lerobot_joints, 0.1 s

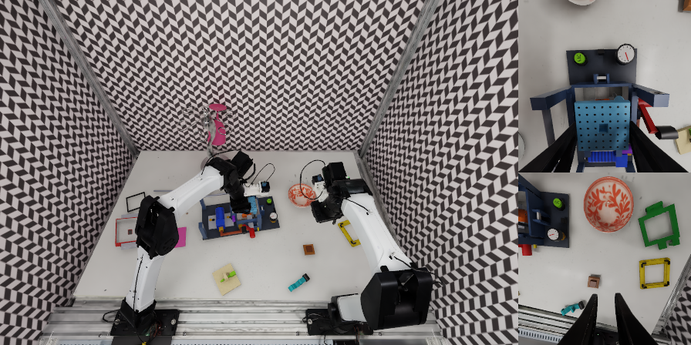R joints 6 80 72 -67 -3 -8, 288 -266 165, 25 7 -96, 25 -97 0, 25. L joints -36 127 116 -66 11 44, 375 -6 98, 6 -28 -96, -99 -15 -1, 64. Camera -107 -60 880, 63 0 -77, 0 -100 -1
{"right_j1.pos": 5.9, "right_j2.pos": 79.7, "right_j3.pos": 72.2, "right_j4.pos": -66.7, "right_j5.pos": -2.7, "right_j6.pos": -8.4, "right_grip.pos": 27, "left_j1.pos": -36.0, "left_j2.pos": 127.1, "left_j3.pos": 116.1, "left_j4.pos": -66.0, "left_j5.pos": 10.6, "left_j6.pos": 44.1, "left_grip.pos": 71}

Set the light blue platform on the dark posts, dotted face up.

{"right_j1.pos": 5.9, "right_j2.pos": 79.7, "right_j3.pos": 72.2, "right_j4.pos": -66.7, "right_j5.pos": -2.7, "right_j6.pos": -8.4, "right_grip.pos": 28, "left_j1.pos": -35.7, "left_j2.pos": 127.4, "left_j3.pos": 116.2, "left_j4.pos": -65.9, "left_j5.pos": 10.0, "left_j6.pos": 43.9, "left_grip.pos": 59}
